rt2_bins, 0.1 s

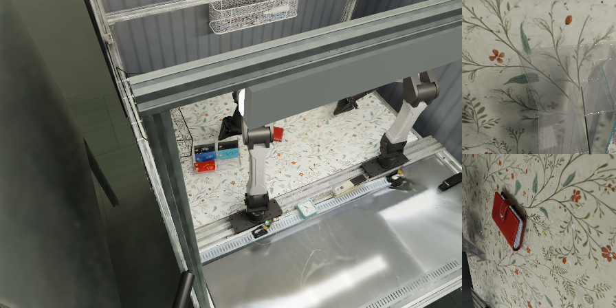R 256 -206 116, 20 79 -58, -17 -56 -81, 0. L 332 310 113, -2 36 -93, -98 19 9, 0. Camera -483 624 1173, 55 -24 -80, -40 -91 0

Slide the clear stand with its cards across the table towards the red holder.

0 128 128 128 128 128 128 255 130 126 127 128 128 133 255
